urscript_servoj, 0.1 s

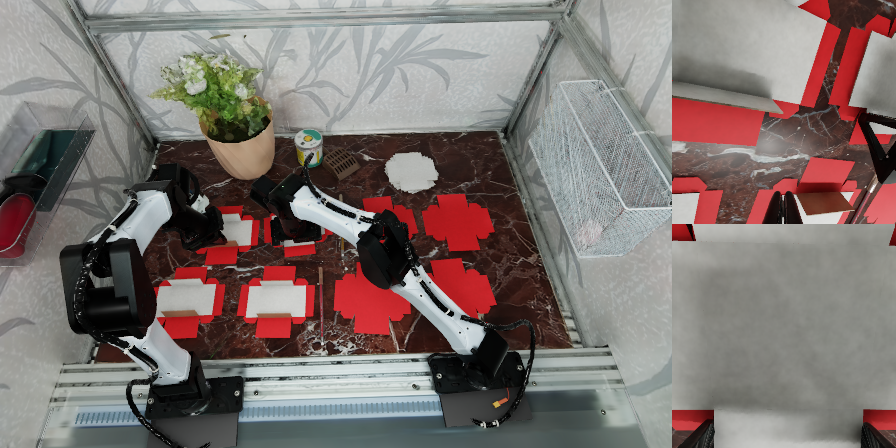R joints 47 154 144 -75 7 46, 371 76 21, 15 -2 -99, 3 -100 2, 79. L joints 2 98 71 -53 20 -16, 339 255 100, 13 -34 -93, 26 -89 36, 0. Camera -154 3 903, 54 -3 -84, -8 -100 -2
servoj([0.8238, 2.6876, 2.5150, -1.3045, 0.1167, 0.7999]) # right
rq_move(34) # right
servoj([0.0358, 1.7185, 1.2331, -0.9281, 0.3530, -0.2876]) # left
rq_move(255) # left

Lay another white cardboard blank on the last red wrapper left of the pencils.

servoj([0.8252, 2.6998, 2.5316, -1.3199, 0.1201, 0.7961]) # right
rq_move(46) # right
